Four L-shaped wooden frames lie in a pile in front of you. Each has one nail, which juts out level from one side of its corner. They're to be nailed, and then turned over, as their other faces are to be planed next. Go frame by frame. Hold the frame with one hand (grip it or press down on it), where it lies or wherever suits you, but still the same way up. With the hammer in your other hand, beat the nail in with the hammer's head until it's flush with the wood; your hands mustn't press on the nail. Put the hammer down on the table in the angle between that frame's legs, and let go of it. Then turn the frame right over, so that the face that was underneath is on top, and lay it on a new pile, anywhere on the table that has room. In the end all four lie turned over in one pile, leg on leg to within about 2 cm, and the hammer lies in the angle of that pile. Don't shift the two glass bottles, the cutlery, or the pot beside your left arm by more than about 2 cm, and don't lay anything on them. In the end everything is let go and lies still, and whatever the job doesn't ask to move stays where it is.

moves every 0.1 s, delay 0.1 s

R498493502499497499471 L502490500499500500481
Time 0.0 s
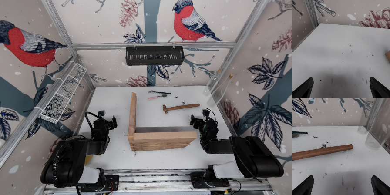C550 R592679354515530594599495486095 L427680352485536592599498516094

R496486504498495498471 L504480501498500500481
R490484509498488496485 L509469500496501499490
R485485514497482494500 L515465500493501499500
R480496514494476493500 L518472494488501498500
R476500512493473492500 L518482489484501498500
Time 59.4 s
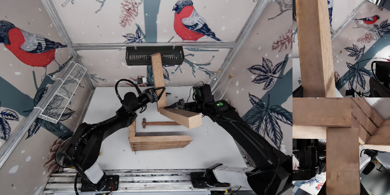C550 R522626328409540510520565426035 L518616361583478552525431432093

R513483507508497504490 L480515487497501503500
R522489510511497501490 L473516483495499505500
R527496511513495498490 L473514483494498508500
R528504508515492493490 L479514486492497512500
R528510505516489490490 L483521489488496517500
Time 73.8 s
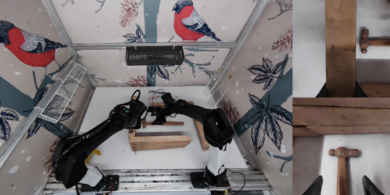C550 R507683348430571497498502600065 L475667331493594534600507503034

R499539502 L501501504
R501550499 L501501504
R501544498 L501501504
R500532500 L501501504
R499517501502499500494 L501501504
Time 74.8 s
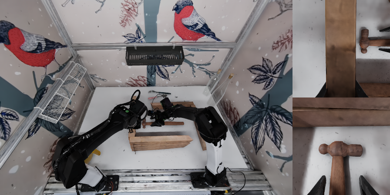C550 R506695350429571498498500600052 L475667331493594534600507503034

R503511496498499498491 L501501504
R502507498499499499494 L501501504
R501503499500499500491 L501501504
R501501499500499500494 L501501504
R501501499500500500490 L501501504
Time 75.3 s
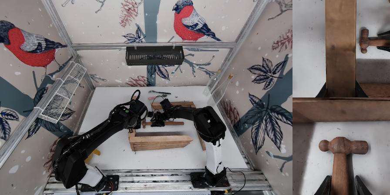C550 R506698349430571497497501600039 L475667331493594534600507503034

R501500499500500500493 L501501504
R501500499499500500465 L501501504
R501500499499500500468 L501501504
R501500500499501499476 L501501504
R501500500499501499476 L501501504
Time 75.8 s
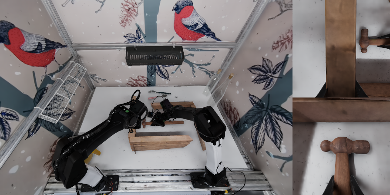C550 R506698349430571497496501600024 L475667331493594534600507503034

R501479500499501499476 L501501504
R501458500 L501501504
R500458501 L501501504
R499461502 L501501504
R494463506505500505490 L501501504
R492464510507500506490 L501501504
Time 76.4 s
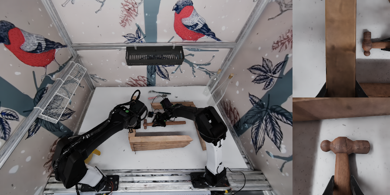C550 R509697346435575492497508600024 L475667331493594534600507503034

R491464511507499507490 L501501504
R490464511508500507490 L501501504
R494449506507500508490 L501501504
R499439499505499507490 L501501504
R506435487502499506490 L501501504
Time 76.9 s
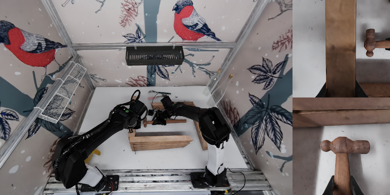C550 R508686347432573496497503600024 L475667331493594534600507503034

R512438477499499506490 L501501504
R516444468495498505490 L501501504
R519448465494498505490 L501501504
R518452463492497504490 L501501504
R517451463493497503490 L501501504
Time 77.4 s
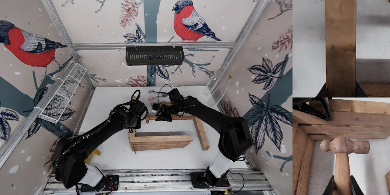C550 R514661338429570498498501600024 L475667331493594534600507503034

R511451459493495503490 L501501504
R507450455494494502490 L501501504
R502460453495493501490 L501501504
R497470452495493500490 L501501504
R491483452494493499490 L501501504
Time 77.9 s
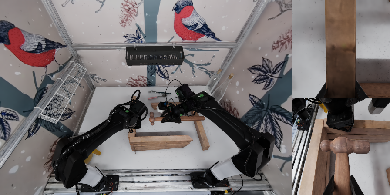C550 R518643325428570494494502600024 L475667331493594534600507503034

R488490455495494498490 L501501504
R485495459496496497490 L501501504
R484500461497497496490 L501501504
R484506463498498495490 L501501504
R482512465498499494490 L501501504
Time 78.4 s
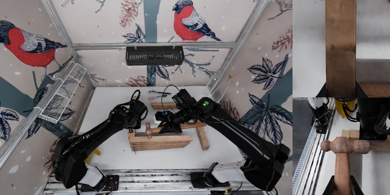C550 R512636304431570485483505598024 L475667331493594534600507503034

R479514469499500495490 L501501504
R476513472501501496490 L501501504
R473514474502502497490 L501501504
R471515476503502498490 L501501504
R469518479503503498490 L501501504
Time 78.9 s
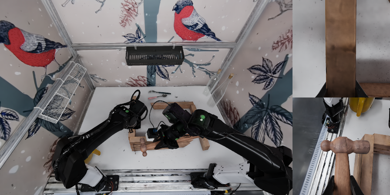C550 R505640287437575480478508597024 L475667331493594534600507503034

R468520482503504498490 L501501504
R474516492503504499490 L501501504
R474518495503504499490 L501501504
R474521498503504499490 L501501504
R473524495503503499490 L501501504
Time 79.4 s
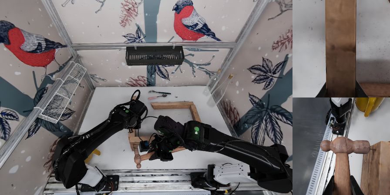C550 R499643279440578481478507597024 L475667331493594534600507503034

R476522496502503499490 L501501504
R478519499503503500490 L501501504
R479517501503503501490 L501501504
R480517501503502501490 L501501504
R481518500502502500490 L501501504
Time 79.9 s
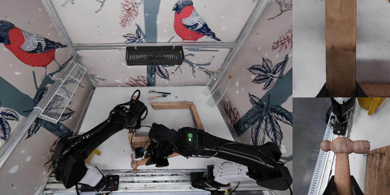C550 R496648275442579481479507598024 L475667331493594534600507503034

R481517501 L501501504
R482517500503501501490 L501501504
R482517500503501501490 L501501504
R483515501503501501490 L501501504
R484513503502502501490 L501501504
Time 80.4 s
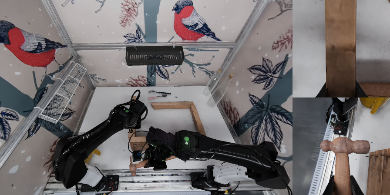C550 R495650273443580482479507597024 L475667331493594534600507503034

R485511505502502502490 L501501504
R486511505502502502490 L501501504
R486511504502501501490 L501501504
R486510504503501501490 L501501504
R488508504502501502490 L501501504
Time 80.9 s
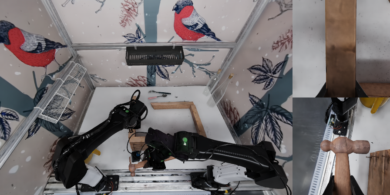C550 R493652273443580483480507598024 L475667331493594534600507503034

R491504503502501502490 L501501504
R494499502 L501501504
R496497501 L501501504
R498498500 L501501504
L501501504
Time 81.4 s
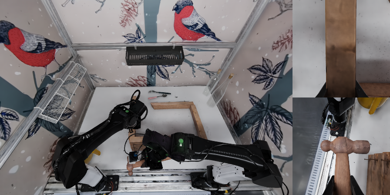C550 R491654274442580485481505598024 L475667331493594534600507503034

L501501504
L501501504
R502509508502502500490 L500503499499500500490
R503519515503504500490 L499506495497500501490
R504520515503504500490 L498506495497500501490
R505520517504505500490 L496512488493501502490
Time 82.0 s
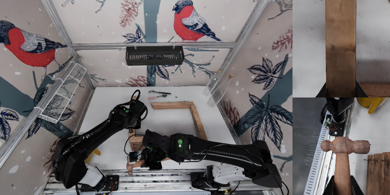C550 R492658275443581486483504598024 L475667331493594534600507503034

R502515518504505501490 L495517482489501503490
R501510516504504502490 L494518481488501503490
R501506513503503502490 L493521477486501504490
R501504510503502502490 L491523474485501505490
R502503508502502501490 L491525471483501506490
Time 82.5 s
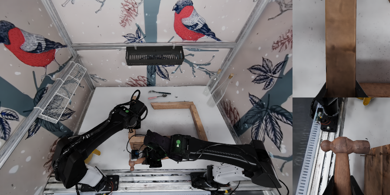C550 R492663279442581491487502599024 L475667331493594534600507503034

R503503507 L490526470482501506490
R503503507 L490528468481501506490
R503503507 L489530466480502506490
R504504506 L488531463479502507490
R504504506502501500490 L488532462478502507490
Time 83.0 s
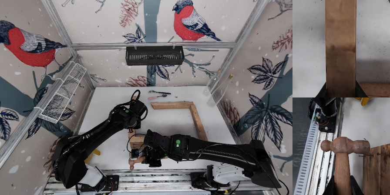C550 R492663280441581492488501599024 L475667331493594534600507503034

R504504505 L488532462478502507490
R504503505 L488532462478502507490
R503501504 L488532462478502507490
R503501504 L488532462478502507490
R503500504 L488532462478502507490
R503500503 L488532462478502507490
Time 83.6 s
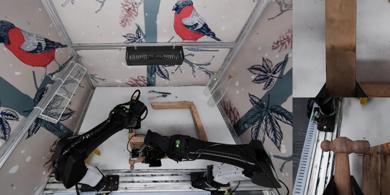C550 R492664281442581493488500599024 L475667331493594534600507503034

R503499503 L488532462478502507490
R502498501 L488532462478502507490
R501497500 L488532462478502507490
R500496500 L488532462478502507490
R500497500 L488532462478502507490
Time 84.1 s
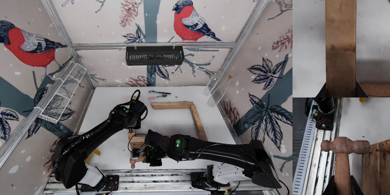C550 R493665282442581494489499599024 L475667331493594534600507503034

L488532462478502507490
L488532462478502507490
L488532462478502507490
L488532462478502507490
R498500495503499499490 L488532462478502507490
R497501491506498498490 L488532462478502507490
R497501487509498498490 L488532462478502507490
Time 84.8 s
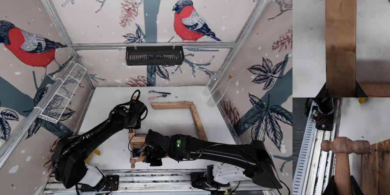C550 R493664282442581495489498599024 L475667331493594534600507503034

R496501483511496498490 L488532462478502507490
R499501504509503498490 L488532462478502507490
R503500526508509499490 L488532462478502507490
R508498542498513501490 L488532462478502507490
R511497548489514503490 L488532462478502507490
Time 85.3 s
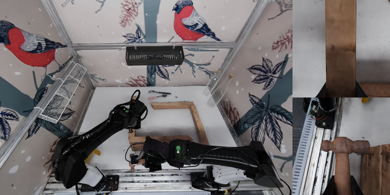C550 R493665281444583502488490599024 L475667331493594534600507503034

R509497534491510503490 L488532462478502507490
R506498525499509500490 L488532462478502507490
R501497511499505500490 L488532462478502507490
R497495497495500502490 L488532462478502507490
R494496486497497502490 L488532462478502507490
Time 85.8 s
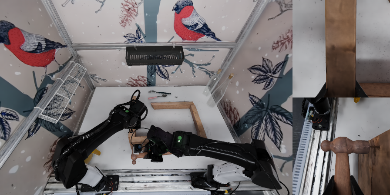C550 R494664286441580494491501600024 L475667331493594534600507503034

R492497476500495501490 L488532462478502507490
R492500474509495498490 L488532462478502507490
R494503475516496495490 L488532462478502507490
R500503502515504496490 L488532462478502507490
R504501530511512497490 L488532462478502507490
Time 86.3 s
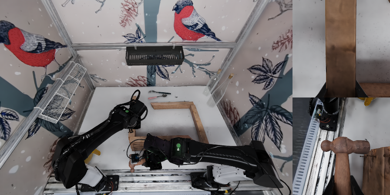C550 R492665276443582497482492598024 L475667331493594534600507503034

R510499548499516500490 L488532462478502507490
R513497551490517502490 L488532462478502507490
R510497535491512502490 L488532462478502507490
R507499528499511500490 L488532462478502507490
R502498513499506500490 L488532462478502507490
